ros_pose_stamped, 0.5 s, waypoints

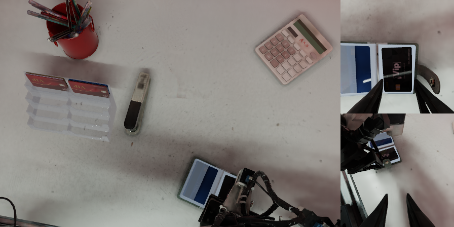R 148 -261 66, 37 56 -75, 84 -55 0, 37. L 156 -126 17, 33 -7 -94, -21 -98 0, 58. Camera 158 -5 817, 23 6 -97, 18 -98 -1
right_pose: {position: {x: 0.1481, y: -0.2607, z: 0.0661}, orientation: {x: -0.822, y: -0.445, z: -0.314, w: 0.168}}
right_gripper: {position: 0.0369}
left_pose: {position: {x: 0.1565, y: -0.1257, z: 0.0168}, orientation: {x: 0.980, y: -0.105, z: 0.170, w: 0.020}}
left_gripper: {position: 0.0581}

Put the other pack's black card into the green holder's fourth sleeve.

right_pose: {position: {x: 0.1481, y: -0.2606, z: 0.0662}, orientation: {x: -0.822, y: -0.444, z: -0.314, w: 0.167}}
right_gripper: {position: 0.0381}
left_gripper: {position: 0.0459}
